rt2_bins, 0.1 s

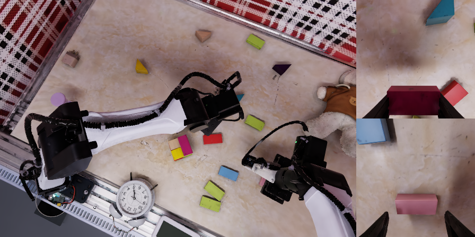R 270 -276 41, 0 1 -100, 100 -6 0, 75. L 358 -12 71, 32 -7 -95, -28 -96 -3, 59. Camera 162 -9 766, 21 9 -97, 42 -91 1

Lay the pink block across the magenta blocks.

0 128 128 128 128 128 128 50 119 132 133 129 128 120 113
